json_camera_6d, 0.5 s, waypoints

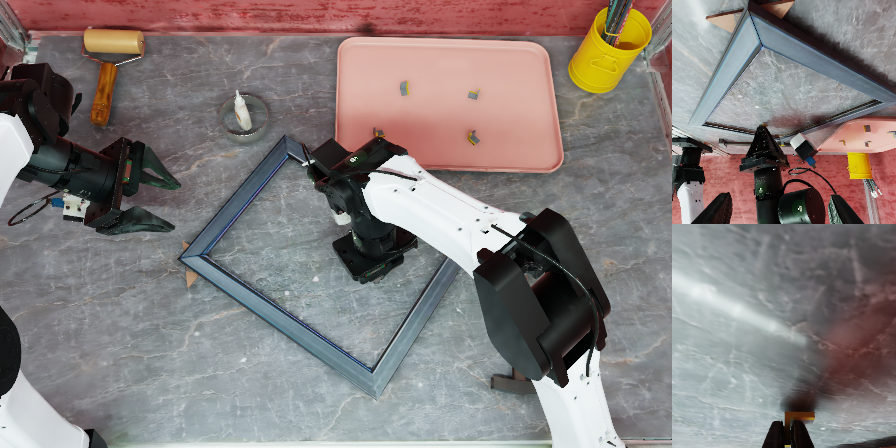R 60 74 856, 9 55 83, 87 -45 21, 2. L -221 -25 754, 65 31 69, 1 -92 40, 54. Camera 836, 1 -40 -92
{"right": {"position": [0.060, 0.074, 0.856], "rotation": [-0.490, -0.697, 0.523, 0.867, -0.455, 0.206], "gripper": 0.002}, "left": {"position": [-0.221, -0.025, 0.754], "rotation": [-0.757, 0.259, 0.600, 0.005, -0.916, 0.401], "gripper": 0.054}}

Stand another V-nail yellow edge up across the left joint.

{"right": {"position": [0.011, 0.046, 0.806], "rotation": [-0.554, -0.779, 0.293, 0.829, -0.487, 0.273], "gripper": 0.000}, "left": {"position": [-0.319, -0.025, 0.754], "rotation": [-0.757, 0.267, 0.596, 0.003, -0.912, 0.411], "gripper": 0.054}}
